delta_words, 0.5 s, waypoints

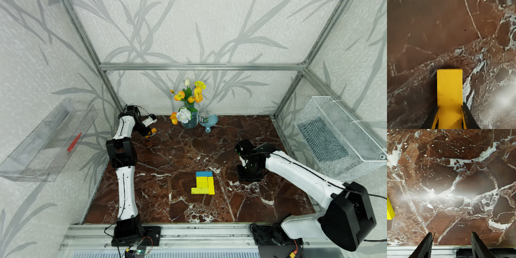R 247 696 264, 0 100 0, 100 0 0, 50. L -302 781 619, 29 91 30, 72 0 -70, 26. Camera 796, 0 77 64, 100 0 0

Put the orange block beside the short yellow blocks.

R right 0 tipaway 0 close 1 L left 9 up 35 near 19 cw 1 close 11
